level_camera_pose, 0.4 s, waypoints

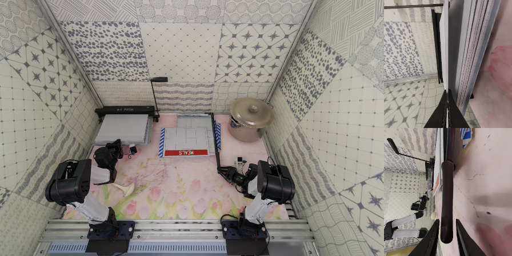R 167 845 395, -79 27 55, 32 95 0, 32. L -411 776 537, -7 20 98, -2 98 -20, 2. Camera 888, 1 77 64, 100 -1 0
R542711349421527555532595500032 L397694384493520598498598480002

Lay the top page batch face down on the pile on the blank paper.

R542711349421527555531595499032 L397694384493520598497598480001
